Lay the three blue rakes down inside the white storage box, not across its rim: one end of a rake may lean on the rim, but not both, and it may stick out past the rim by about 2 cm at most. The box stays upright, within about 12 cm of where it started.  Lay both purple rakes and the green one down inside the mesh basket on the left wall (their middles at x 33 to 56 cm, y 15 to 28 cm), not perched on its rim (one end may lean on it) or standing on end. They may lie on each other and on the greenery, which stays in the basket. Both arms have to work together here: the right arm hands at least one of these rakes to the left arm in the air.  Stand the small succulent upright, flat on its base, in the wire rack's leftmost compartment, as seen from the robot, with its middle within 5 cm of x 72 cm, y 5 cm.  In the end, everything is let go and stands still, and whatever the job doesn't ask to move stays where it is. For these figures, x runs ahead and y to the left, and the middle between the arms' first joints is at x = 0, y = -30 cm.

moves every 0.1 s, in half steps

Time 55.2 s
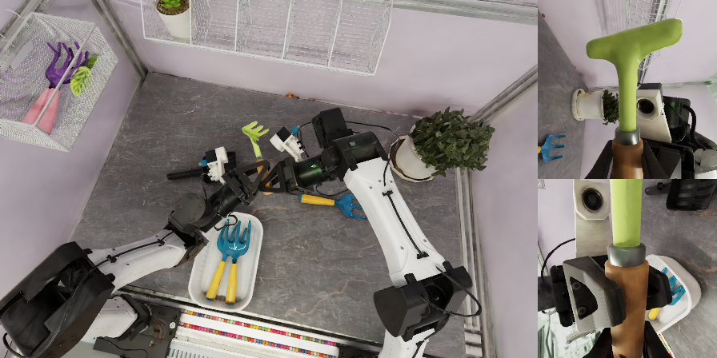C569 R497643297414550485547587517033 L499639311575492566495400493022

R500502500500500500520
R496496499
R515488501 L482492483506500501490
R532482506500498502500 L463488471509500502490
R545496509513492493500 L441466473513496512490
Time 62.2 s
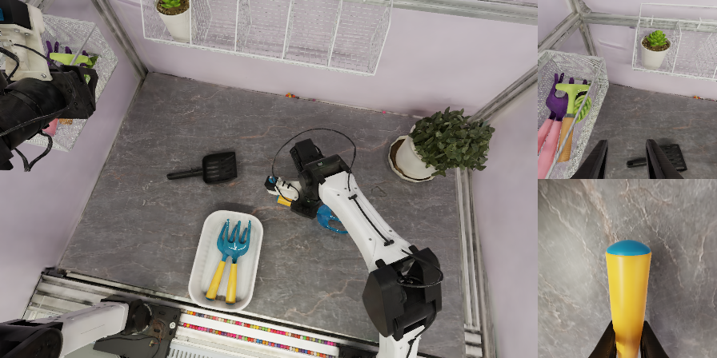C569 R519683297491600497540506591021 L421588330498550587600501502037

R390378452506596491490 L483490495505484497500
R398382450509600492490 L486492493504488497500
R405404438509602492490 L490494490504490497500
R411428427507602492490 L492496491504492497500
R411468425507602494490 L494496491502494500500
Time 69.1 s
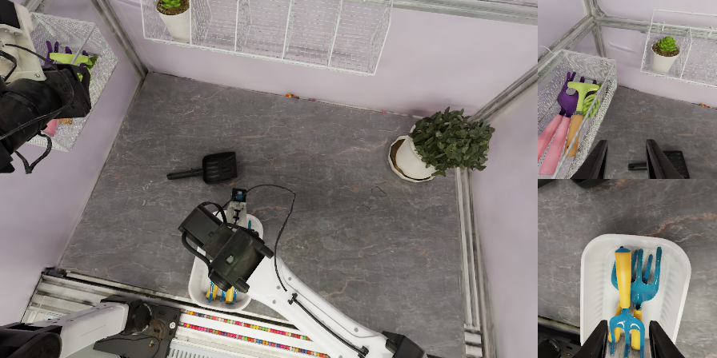C569 R479660271483595526598519493037 L418587329492548587600501508037

hold
hold
hold
hold
hold
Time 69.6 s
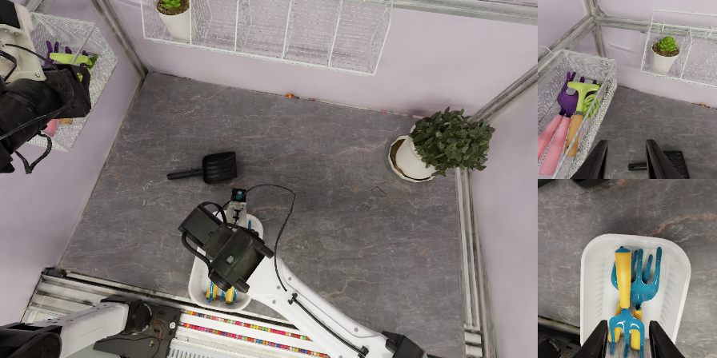C569 R479660271483595526598519494037 L418587329492548587600501508037

hold
hold
hold
hold
hold
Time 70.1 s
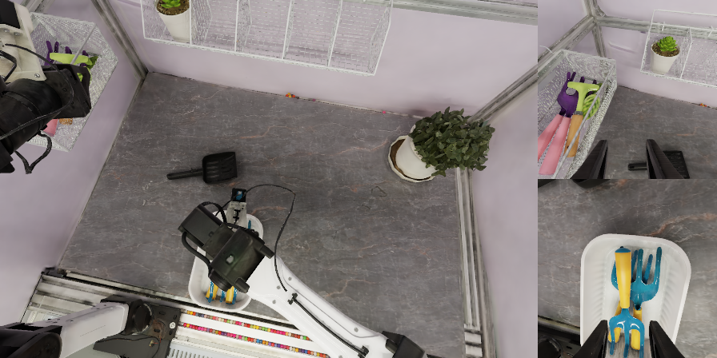C569 R479660271483595526598519494037 L418587329492548587600501508037

done
